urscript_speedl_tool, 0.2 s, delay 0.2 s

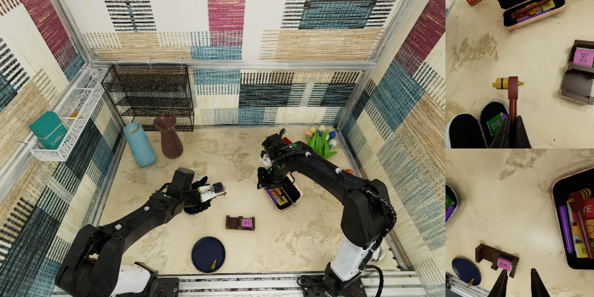R 146 758 429, -30 95 5, 95 30 10, 26. L -46 772 398, 61 68 41, 28 31 -91, 7. Camera 875, -1 77 63, 100 1 0

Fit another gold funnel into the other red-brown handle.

speedl(in_tool([-0.004, 0.051, 0.049, -0.32, 0.09, -0.06]), a=5) # right
rq_move(184) # right
speedl(in_tool([-0.061, 0.006, 0.000, 0.56, -0.28, -0.09]), a=5) # left
rq_move(255) # left
